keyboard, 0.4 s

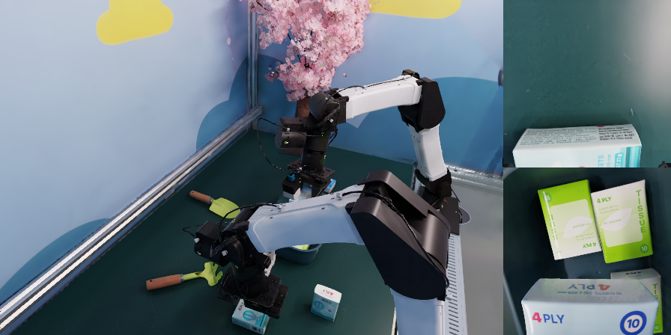R 142 520 631, -9 98 -17, -79 3 61, 45. L 8 615 387, 9 99 10, 93 -5 -37, 86. Camera 651, 0 56 83, 100 0 0

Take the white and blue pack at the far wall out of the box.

R> d79 w78 e9 x2 L> d2 r58 w26 i2 q13 j3
